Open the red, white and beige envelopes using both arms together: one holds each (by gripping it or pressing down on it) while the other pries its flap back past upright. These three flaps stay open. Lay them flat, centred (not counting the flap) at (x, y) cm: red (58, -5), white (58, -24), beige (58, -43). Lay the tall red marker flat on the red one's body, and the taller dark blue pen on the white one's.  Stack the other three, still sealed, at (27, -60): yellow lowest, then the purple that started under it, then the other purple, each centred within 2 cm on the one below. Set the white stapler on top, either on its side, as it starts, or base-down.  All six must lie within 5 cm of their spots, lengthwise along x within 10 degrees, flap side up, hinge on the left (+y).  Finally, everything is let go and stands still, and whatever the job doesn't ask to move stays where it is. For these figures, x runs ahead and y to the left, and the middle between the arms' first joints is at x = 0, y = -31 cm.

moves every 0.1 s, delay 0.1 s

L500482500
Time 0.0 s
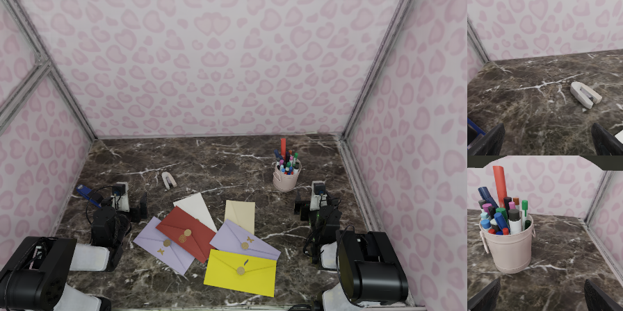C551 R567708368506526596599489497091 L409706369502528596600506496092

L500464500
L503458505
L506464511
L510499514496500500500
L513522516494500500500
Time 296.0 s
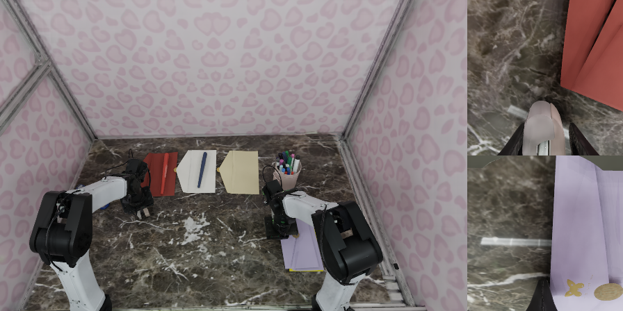C551 R538734337501600497600499505000 L410733370491597522590498544044

R501504499 L500499501500500500495
R501504498 L500498501500500500495
R501504498 L500499501500500500495
R501504499 L500499501500500500495
R501504499 L500499500500500500495
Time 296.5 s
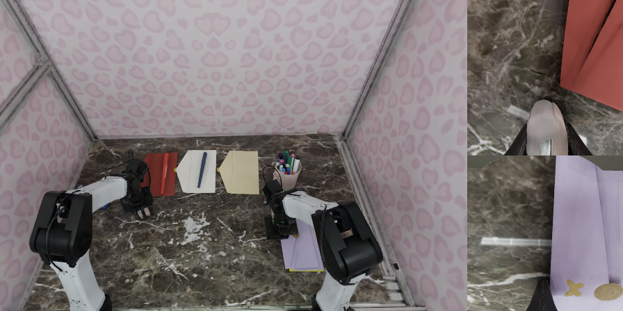C551 R538734337501600497600499505000 L410732370491597522590498544036

R501504499 L500499500500500500495
R501504499 L500499500500500500495
R501504499 L500499501500500500495
R501504499 L500499501500500500495
R505504499 L500489501501500500508
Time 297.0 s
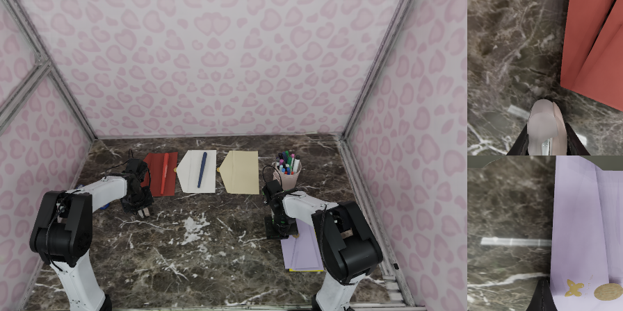C551 R538734337501600497600499505000 L410732370491597522590499544034

R509504499 L500480500
R510504499 L500473500
R510504498 L500468500
R511504498 L500467500
R511504498500501496500 L500469499
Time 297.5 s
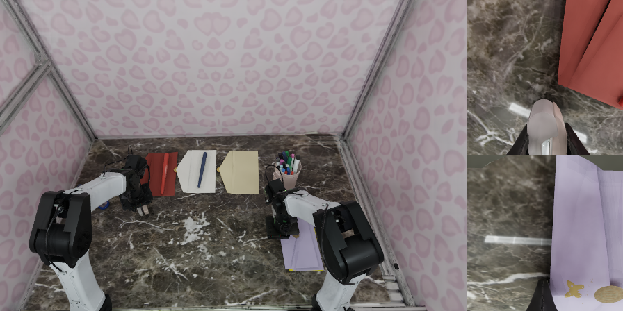C551 R538734337497600495600503506000 L410728371491597520590499544034

R512504498500501496500 L500473499
R512504498500501496500 L500477498
R513504498500501496500 L500478498
R513504498500501495500 L500477499
R513504498500501495500 L500476501503500500500
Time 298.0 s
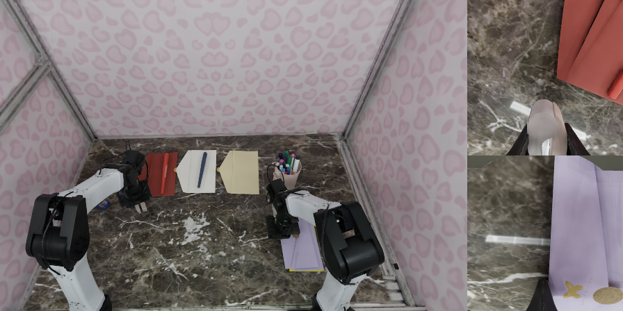C551 R538734337496600496600504506000 L410723370490598519590500544034

R513504498500501495500 L500477501503500500500
R513504498500501495500 L500481501503500500500
R512504497500502495500 L500484500503500500500
R511504497500502495500 L500486500503500500500
R511504497500502495500 L501485501504500500500
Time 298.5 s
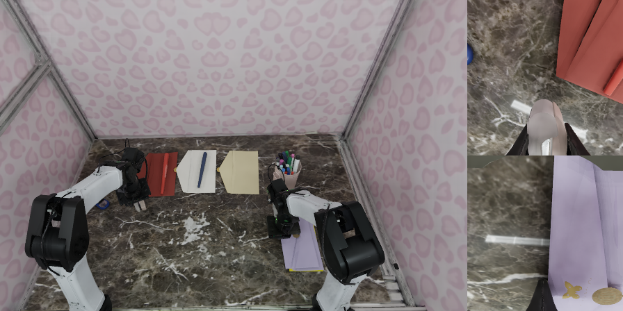C551 R539734337496600496600504506000 L410721370490598519590500544034

R511504497500502495500 L501485502504500500500
R511504497500502495500 L500487502504500500500
R511504497500502495500 L500492502
R511504497500502495500 L500498500
R511504497500502495500 L500501500
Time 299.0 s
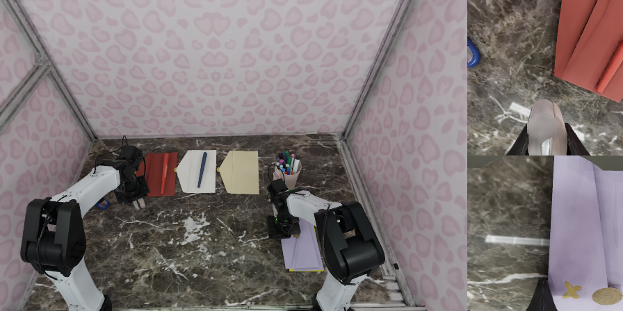C551 R539734337496600496600504506000 L410717371491597522590498544034

R511504497500502495500
R511504497500502495500
R511504497500502495500
R511504497500502495500
R512503497500502495500
R512503497499502495500
R513502497499502495500
R513502497499502495500
R513501497500501495500
R512501498500501495500
R511501498500501495500
R511501498500501495500
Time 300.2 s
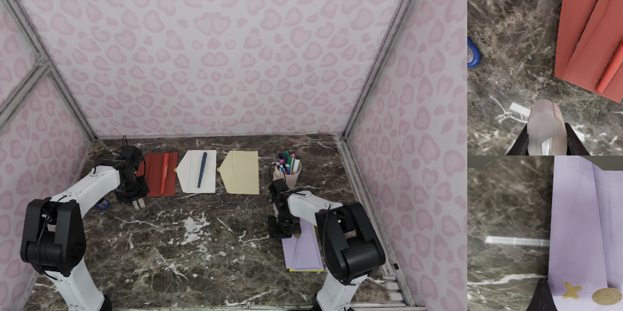C551 R539734338496600496600504506000 L410716371490597522590499544034

R510501497500501495500
R510501497500501495500
R510501497500501496500
R508501497499501496500
R505501497
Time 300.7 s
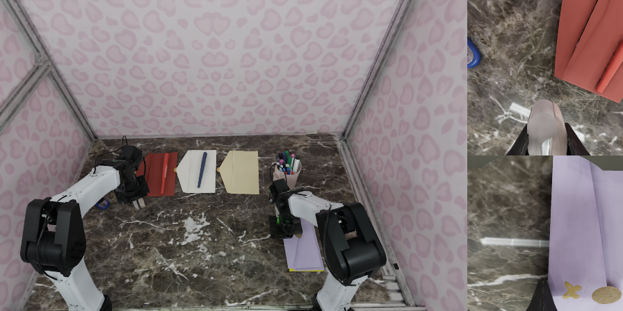C551 R541734338499600497600501505000 L410716371490597522590499544034

R502501497
R501501497
R501500497
R501501497
R501500497
R501501497
R501501497
R501501497
R501501497
R501501497
R496483503505500501500 L516483497502507499500
R491465510512500503500 L532465494503513499500
